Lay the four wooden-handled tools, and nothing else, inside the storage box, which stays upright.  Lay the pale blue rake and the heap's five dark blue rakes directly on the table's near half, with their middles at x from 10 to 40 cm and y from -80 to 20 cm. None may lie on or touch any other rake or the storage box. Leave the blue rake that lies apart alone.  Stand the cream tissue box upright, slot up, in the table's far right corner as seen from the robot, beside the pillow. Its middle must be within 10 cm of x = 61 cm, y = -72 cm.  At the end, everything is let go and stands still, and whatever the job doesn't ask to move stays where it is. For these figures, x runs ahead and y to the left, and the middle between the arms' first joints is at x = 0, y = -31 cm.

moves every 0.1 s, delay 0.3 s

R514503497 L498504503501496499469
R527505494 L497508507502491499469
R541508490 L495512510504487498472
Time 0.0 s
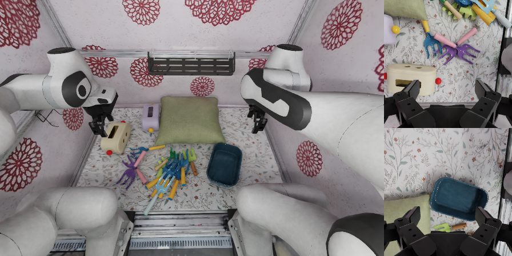C550 R567636367497600499499499400085e567553248 L412639362502600498503498400085e415553246

R550511487500499498500 L494517512504484497487
R552513485 L494521511504483497500
R539511487 L496519508502486497500
R537511487 L496521510502485497500
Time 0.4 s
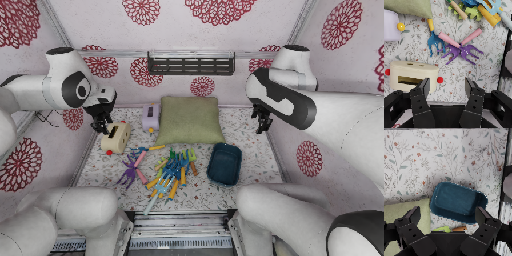C550 R573636366497600499498499400085e567553248 L411639364502600501509501400054e415553246

R539511487 L497521512503484496500
R541511486502499498500 L496522513503483496500
R539511487 L494526515504480496500
R535510488 L493528517504477495500
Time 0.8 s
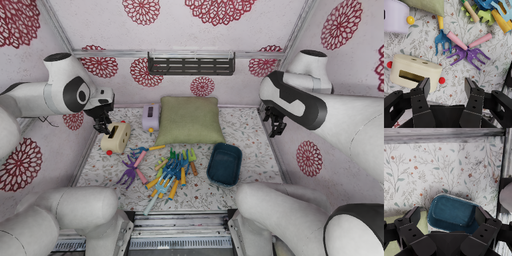C550 R586639363498600498498498400085e566553247 L409643367504600506523505403054e416553247

R522508491 L492531519505474494500
R513506494 L491532520505473494500
R506505496 L491533520504473494500
R504505496 L491532519504473494500
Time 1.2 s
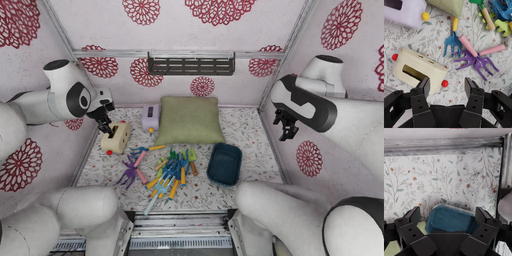C550 R597641360498600499497499400085e566553247 L407648372506599513542509410054e417551250

R503505496 L491532520504473493500
R503505496 L491532520505473493500
R503504497 L490532519505474493500
R502502497 L490533519505474493500
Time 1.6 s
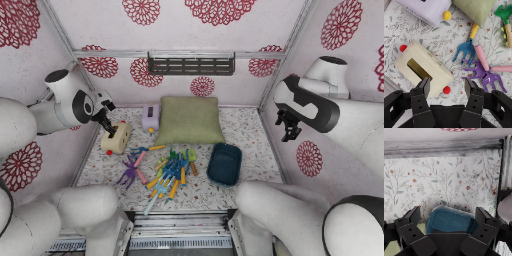C550 R599641360498600500497499400085e566553247 L404655378508597522564512424054e418549257

R502500498 L490533519504474493500
R501499498 L490533519504474492500
L492532519504475492500
L494530517504477493500
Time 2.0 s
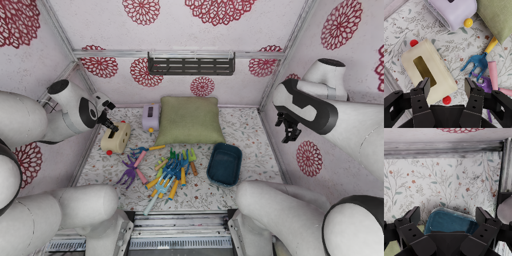C550 R599643359500600499498499400085e566554247 L401662384508595531582511444054e417547265

L496526514503481494500
L497522512502484494500
L497518511502487495500
L497515512501489496500
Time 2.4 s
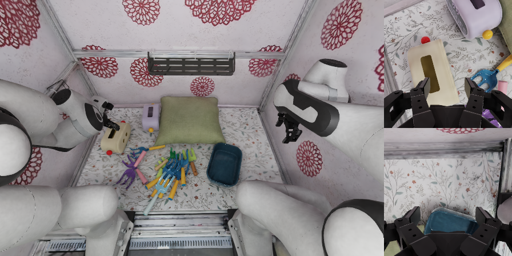C550 R599642359500600500498500400085e565554246 L398669389507592538594507466054e415546276

L496514512501491497500
L496513511501493498500
L495513510501493498500
L495514510501493499500
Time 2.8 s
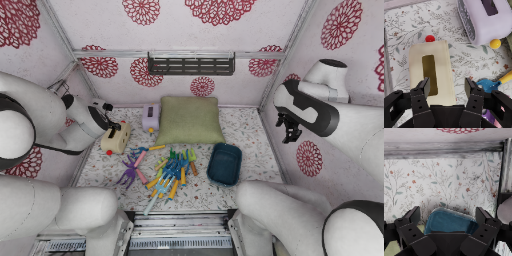C550 R599642359500600500498500400085e565554246 L398673391506591541598503480054e413545282

L496513508501495500500
L496511507
L497509505
L497507504
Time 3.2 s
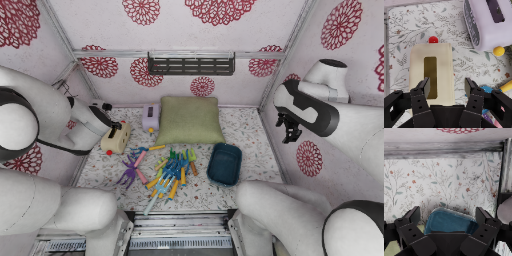C550 R599642359500600500498500400085e565554246 L397674393506590544599499487054e412546286

L497506504
L497506503
L497506503
L498506502
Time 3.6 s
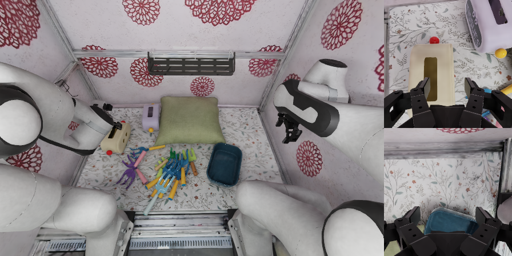C550 R599642359500600500498500400085e565554246 L397675394505589544599499489054e412546289

L499504502
hold
hold
L501498499
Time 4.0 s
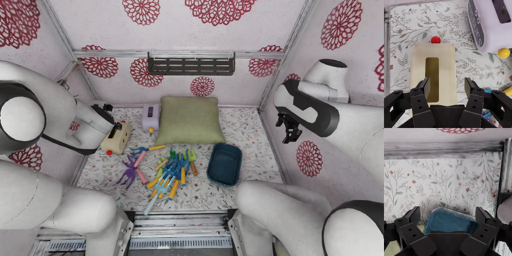C550 R599642359500600500498500400085e565554246 L396677394504590544599500489054e412546291

L501498499
L501498498
L501498498
L501498498
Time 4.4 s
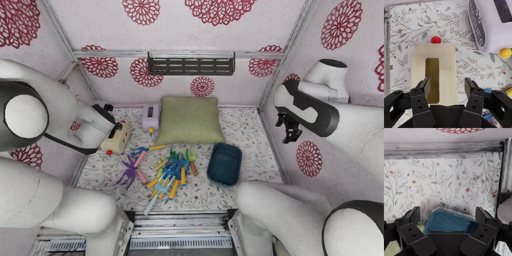C550 R599642359499600500498500400085e565554246 L396677395504590544599501489054e412546292

L501498498
L501498498
L501498498
L501498498
L501498498
L501498498
L501498498
L501499498
L501499498
L500500498
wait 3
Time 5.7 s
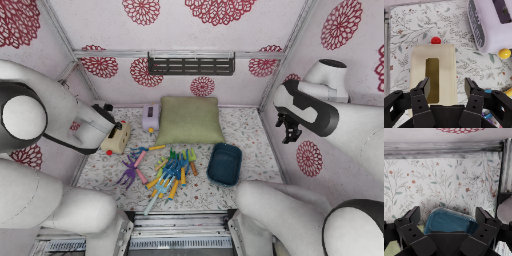C550 R599643359499600500498500400085e565554246 L396677394504590544599501489054e412546292

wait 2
L500507504499498500500
L500514507499496500500
L500521509499496500500
L500528512
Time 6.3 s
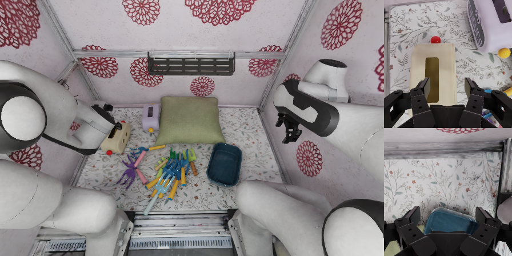C550 R599642359500600500498500400085e565554246 L396677394504590544599501489054e412546291

L497530515
L494530517498500503500
L493528517498499503500
L493525516499499503500
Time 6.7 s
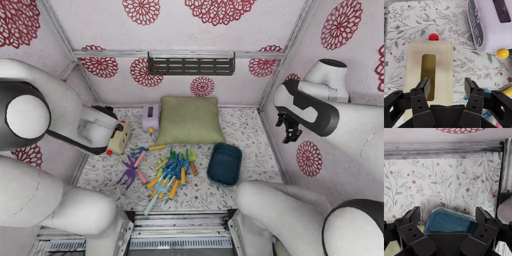C550 R599642359500600500498500400085e566554246 L398680393506589545600497492054e413547294

L495519514
L496517513
L497516512
L497515511
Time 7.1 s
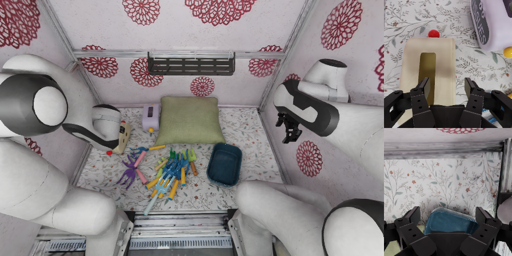C550 R599642359500600500498500400085e566554246 L397685395505589545600498493054e415548303

L498516511
L498518511
L498517512
L498515511
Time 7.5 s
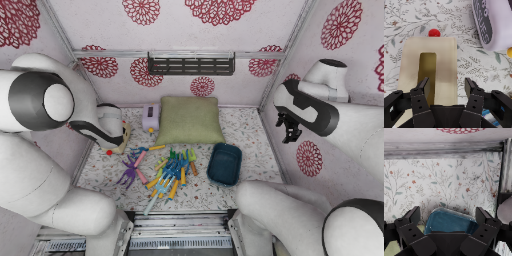C550 R599642359500600500498500400085e566554246 L397688395504589545600499493054e416550306

L498513511
L498511510
L498510510
L498509510
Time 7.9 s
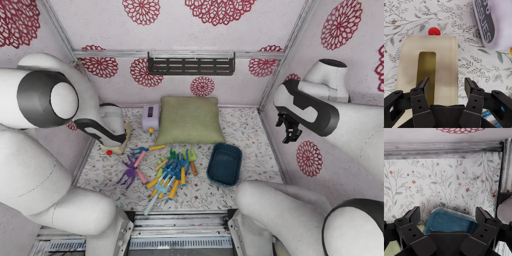C550 R599642359500600500498500400085e566554246 L397690396503589545600500493054e416550309

L498508509
L499507506
L500505503
hold
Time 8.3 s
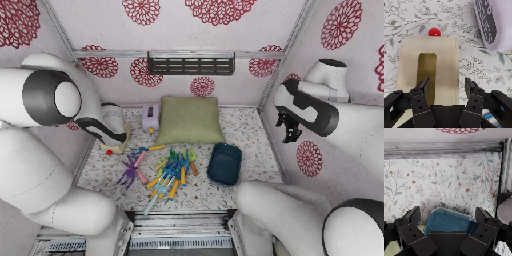C550 R599642359500600500498500400085e566554246 L396691397503589545600500493054e417551311

hold
L500497499
L500496499
L500496499
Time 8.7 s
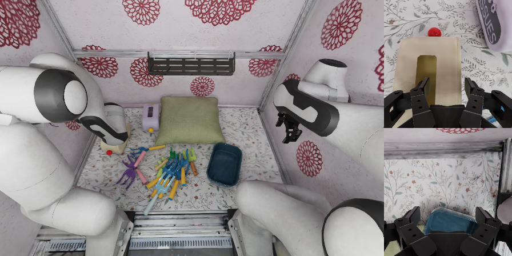C550 R599642359500600500498500400085e566554246 L396693398503590544600501493054e417553314

L501496499
L501496499
L501496499
L501496499
L501497498
L501498498
L500499497
L500500496
L500501496
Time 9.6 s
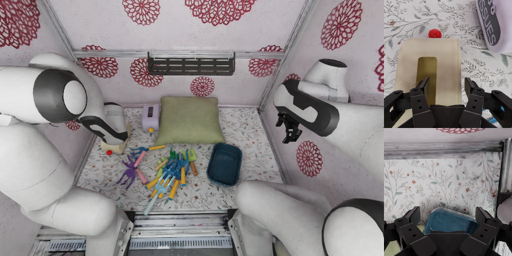C550 R599642359500600500498500400085e566554246 L396692399503590544600500493054e417552314

L500501497
hold
hold
hold
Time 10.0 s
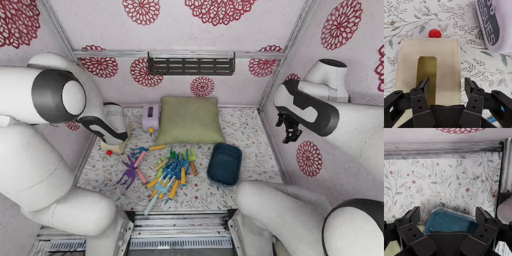C550 R599642359500600500498500400085e566554246 L396692398503590544600500493054e417552313

hold
L500500500500501500460
L500500500500501500460
L500500500500501500460
L500500500500501500464
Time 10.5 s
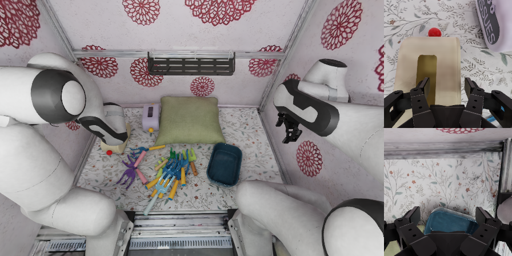C550 R599642359500600500498500400085e566554246 L396692398503590544600500493052e417552313

L499500500499500500465
L499500500499500500465
hold
hold
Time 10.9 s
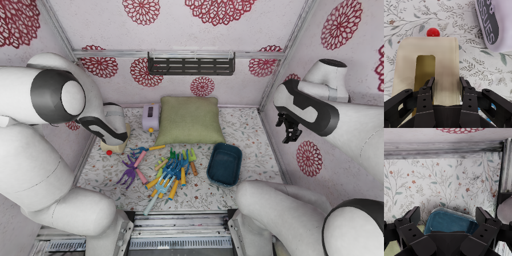C550 R599642359500600500498500400085e566554246 L396692398503590544600500493035e417552313

hold
hold
L500494500
L500487500
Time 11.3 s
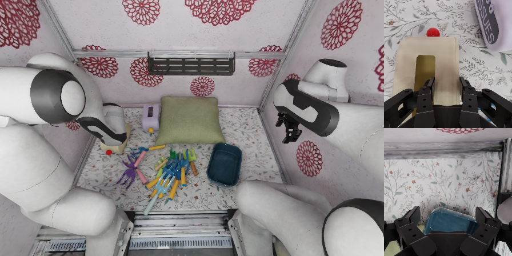C550 R599642359500600500498500400085e566554246 L396692398503590544600500492035e417552313

L500480500
L501473500
L501468500
L500466500503500501490
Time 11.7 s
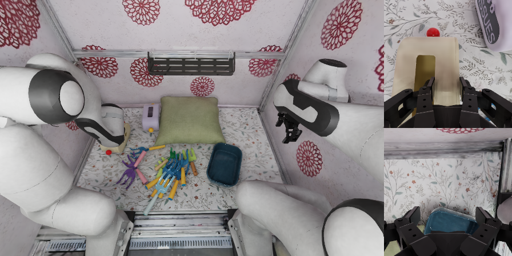C550 R599642359500600500498500400085e566554246 L396692398504591542600500492035e417551311

L499465499503499501490
L498466499503499501490
L497466500503499501490
L496467500503499501490
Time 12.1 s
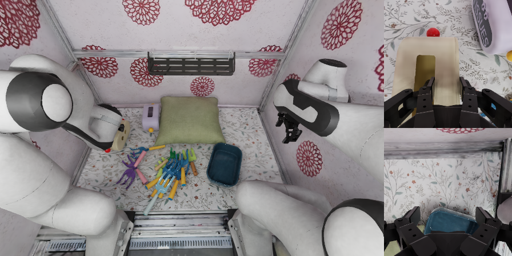C550 R599642359500600500498500400085e566554246 L397685398504591541600499492035e415549304

L497463501503499500490
L499459501
L500455502
L500452502
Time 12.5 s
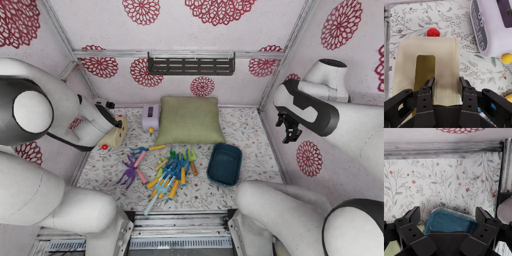C550 R599642359500600500498500400085e566554246 L396677398503591542600500492035e412547294

L514444503502501500490
L527438503502503499490
L540446504502505499490
L546456506503506498490
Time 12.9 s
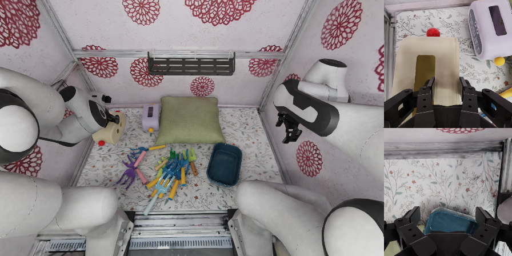C550 R599642359500600500498500400085e566554246 L396666397503591542600500492035e413546282

L548468507502507498490
L536480508502505498490
L539486510501505498490
L544488511501506497490
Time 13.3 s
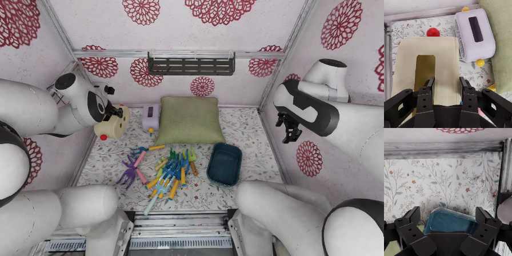C550 R599642359500600500498500400085e566554246 L407653396506591542599499487035e418546269

L551488511501507497490
L544487512502505497490
L546487512502505496490
L548488513502506496490
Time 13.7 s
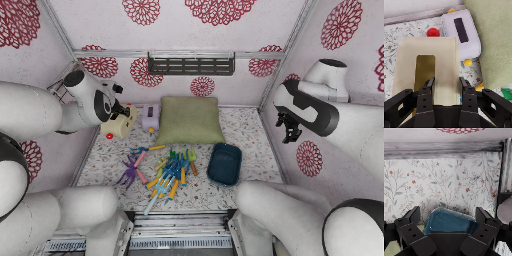C550 R599642359500600500498500400085e566554246 L417652396508591541598499482035e419547266

L554489513501507495490
L547489513501505495490
L550491514501505495490
L552492516501505495490
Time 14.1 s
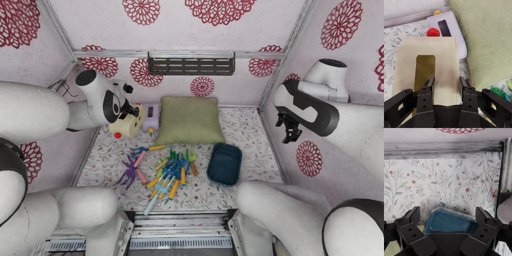C550 R599642359500600500498500400085e566554246 L428651396510591540597500476035e419547266

L557493517500506494490
L550494517500505494490
L552495518500505494490
L554496518500506494490
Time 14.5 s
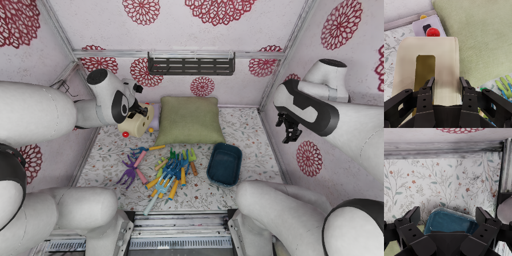C550 R599642359500600500498500400085e566554246 L439650395513591540596499471035e420547266

L560496519500506494490
L552495518500505494490
L554495519500505495490
L555495519501505495490
